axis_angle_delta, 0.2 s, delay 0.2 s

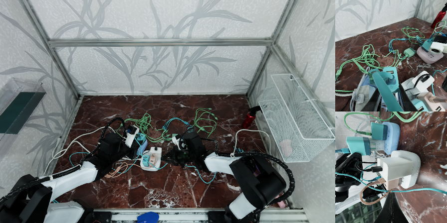R 243 -15 88, 11 88 -47, -4 -47 -88, 1. L 316 104 129, 71 -52 -47, -59 -81 0, 26. Camera -130 -42 889, 64 1 -77, 0 -100 -1

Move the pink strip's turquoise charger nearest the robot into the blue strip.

right position: 0.7 0.8 -1.5; rotation: -0.04 -0.83 -0.55 3.5; gripper: 0.2
left position: 0.1 0.1 0.2; rotation: -0.51 -0.74 0.43 0.4; gripper: 0.0
